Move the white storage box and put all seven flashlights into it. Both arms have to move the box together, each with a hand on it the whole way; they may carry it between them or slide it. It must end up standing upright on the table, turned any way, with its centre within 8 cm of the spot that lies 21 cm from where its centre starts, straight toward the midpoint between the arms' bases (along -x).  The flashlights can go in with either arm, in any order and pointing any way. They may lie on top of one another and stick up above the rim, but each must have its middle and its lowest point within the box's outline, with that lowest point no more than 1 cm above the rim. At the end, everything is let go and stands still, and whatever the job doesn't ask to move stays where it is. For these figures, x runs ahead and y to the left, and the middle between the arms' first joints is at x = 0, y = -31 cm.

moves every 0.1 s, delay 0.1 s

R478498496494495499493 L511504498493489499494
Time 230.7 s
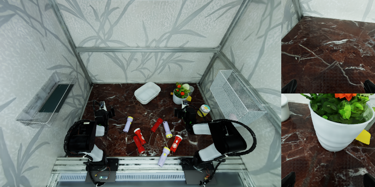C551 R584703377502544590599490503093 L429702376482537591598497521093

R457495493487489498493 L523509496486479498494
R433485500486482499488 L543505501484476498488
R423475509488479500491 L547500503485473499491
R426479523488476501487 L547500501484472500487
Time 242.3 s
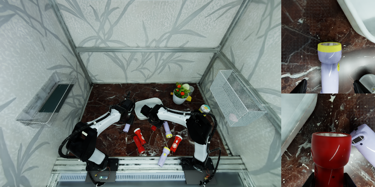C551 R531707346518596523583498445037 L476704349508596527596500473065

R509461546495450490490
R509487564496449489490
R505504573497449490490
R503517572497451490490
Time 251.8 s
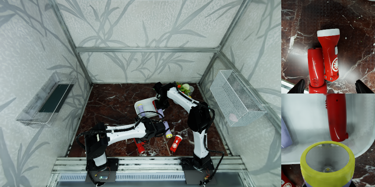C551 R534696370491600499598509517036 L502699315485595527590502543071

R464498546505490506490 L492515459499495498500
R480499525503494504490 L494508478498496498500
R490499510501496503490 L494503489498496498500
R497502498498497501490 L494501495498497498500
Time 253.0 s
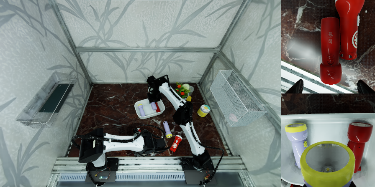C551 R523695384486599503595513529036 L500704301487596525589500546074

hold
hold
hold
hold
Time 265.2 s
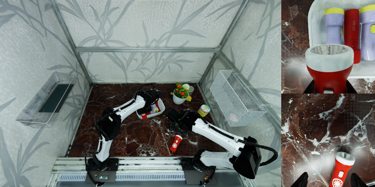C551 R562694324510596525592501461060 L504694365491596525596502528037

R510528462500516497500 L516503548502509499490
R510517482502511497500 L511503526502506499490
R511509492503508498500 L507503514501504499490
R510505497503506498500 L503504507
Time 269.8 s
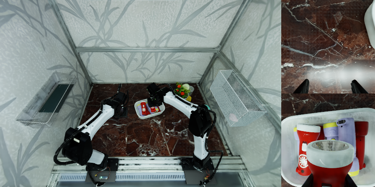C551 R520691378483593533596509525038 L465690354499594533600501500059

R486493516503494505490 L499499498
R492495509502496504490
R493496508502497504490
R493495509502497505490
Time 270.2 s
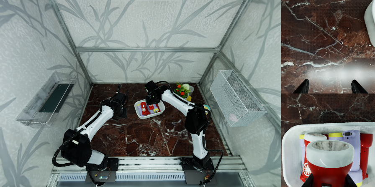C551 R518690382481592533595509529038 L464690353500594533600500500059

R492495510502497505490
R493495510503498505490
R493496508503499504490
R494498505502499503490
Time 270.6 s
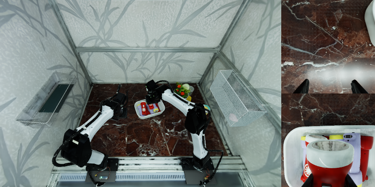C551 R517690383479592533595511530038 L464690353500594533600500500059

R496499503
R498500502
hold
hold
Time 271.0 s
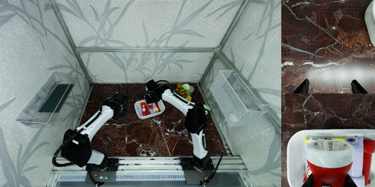C551 R516689384476591534594513531038 L464690353500594533600500500059

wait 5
R504516502503509492490
R508532504506517484490
R505542503505516485490
R500546496503510489490
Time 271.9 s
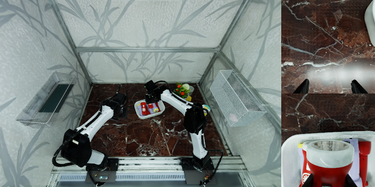C551 R517693386484591539597506525038 L464690353500594533600500500059

R502538494501506494490
R505528496501504496490
R504518498501503498514
R504514497500503498511
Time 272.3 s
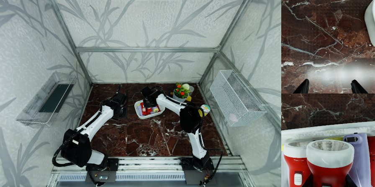C551 R516703384492591540598499521038 L464690353500594533600500500059

R504512496499502498510
R504511494498502498500
R508489489497502496500
R511467484495502495500
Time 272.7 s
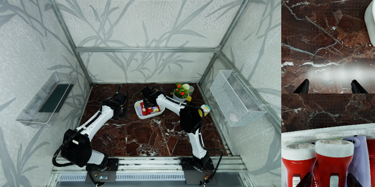C551 R516704385492591541598499521048 L464690353500594533600500500059

R514449480497502496510
R515440477499502499510
R521460470499501498517
R522476469499501499512
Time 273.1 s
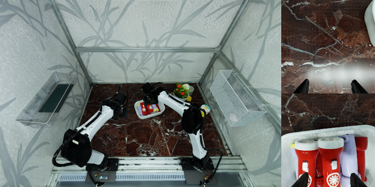C551 R518691383492591541598499520060 L464690353500594533600500500059

R516491475498501498507
R511500482497501498500
R505502489
R505502489498501498500
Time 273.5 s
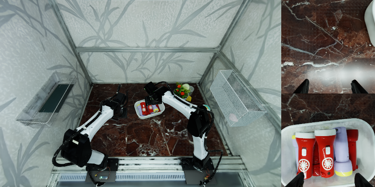C551 R521686379492591541598500520069 L464690353500594533600500500059

R505502489498501498500
R505502489498501498500
R504500490
R503496493
R502494496
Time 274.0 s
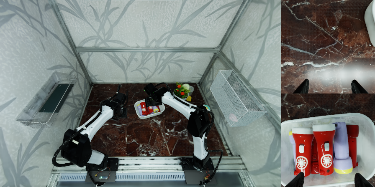C551 R522688377493592539598499520069 L464690353500594533600500500059

R502496499
R502499500
R501502500
R501502500
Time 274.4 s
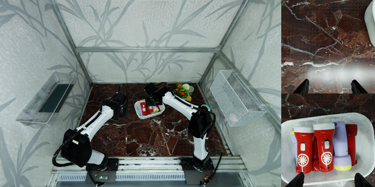C551 R522686376493592540598499519069 L464690353500594533600500500059

R500502500
hold
hold
hold
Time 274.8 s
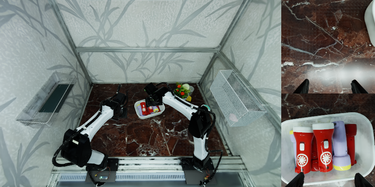C551 R523686376494592540598498519069 L464690353500594533600500500059

hold
hold
hold
hold
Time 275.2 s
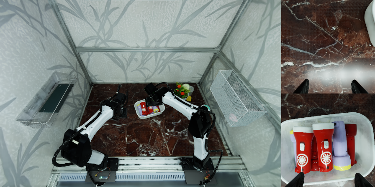C551 R522686376494592540598498519069 L464690353500594533600500500059

hold
hold
hold
hold
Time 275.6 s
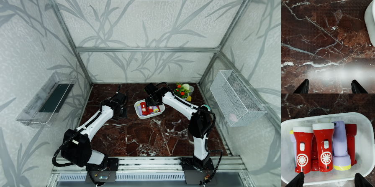C551 R522686376494592540598498519069 L464690353500594533600500500059

done
